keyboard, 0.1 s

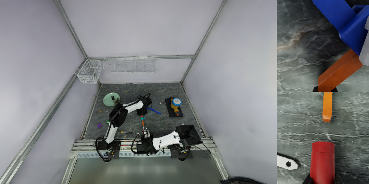R 51 857 185, -15 74 66, 98 3 18, 24. L 21 862 377, -3 100 -1, 99 3 16, 12. Camera 889, -1 78 62, 100 1 0

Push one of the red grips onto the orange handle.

R> w2 x24 L> s1 x12
